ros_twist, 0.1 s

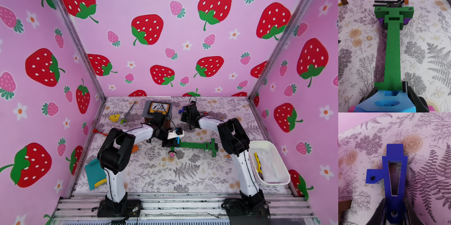R 553 -53 20, 70 20 -68, -6 -94 -34, 24. L 322 14 69, -5 -76 -65, -100 8 -3, 40. Camera -122 61 885, 64 0 -77, -1 -100 -1

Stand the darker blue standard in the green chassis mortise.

right_twist: {linear: {x: -0.066, y: -0.045, z: 0.057}, angular: {x: 0.41, y: 0.44, z: -0.16}}
right_gripper: {position: 0.000}
left_twist: {linear: {x: 0.000, y: 0.000, z: 0.000}, angular: {x: 0.00, y: 0.00, z: 0.00}}
left_gripper: {position: 0.000}
